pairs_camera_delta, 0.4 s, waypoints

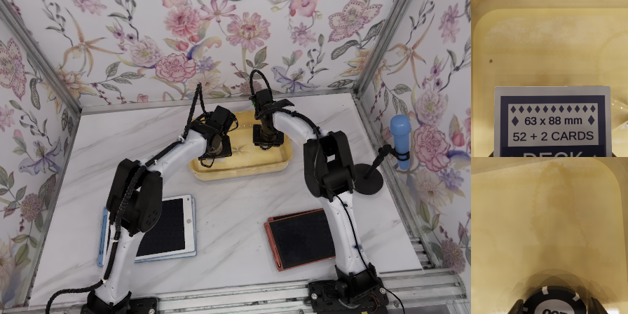R 108 -50 1015, -1 31 95, 100 4 0, 39. L -70 -21 965, -1 11 99, 99 -14 2, 61. Camera 847, -2 -55 -84

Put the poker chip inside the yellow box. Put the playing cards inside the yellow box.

R: position x=-5 y=-2 z=+2 rotation rx=+0.6 ry=-0.9 rz=-0.6 grip=-10 | L: position x=+4 y=+7 z=+26 rotation rx=+1.2 ry=+0.3 rz=+0.4 grip=-10
